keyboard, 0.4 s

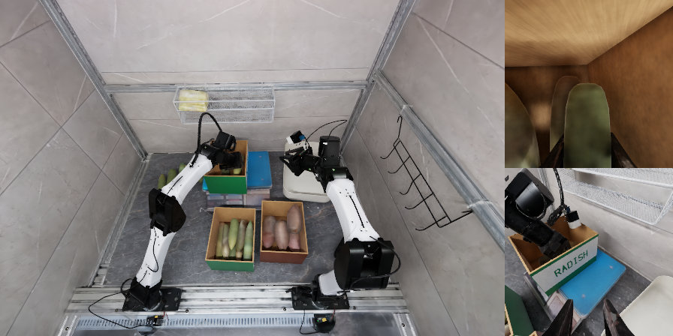R 117 590 535, -67 37 64, 69 0 73, 30. L -75 742 628, 39 81 45, 92 -37 -13, 37. Camera 913, -1 78 63, 100 2 0

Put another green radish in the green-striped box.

L> a1 r1 z13
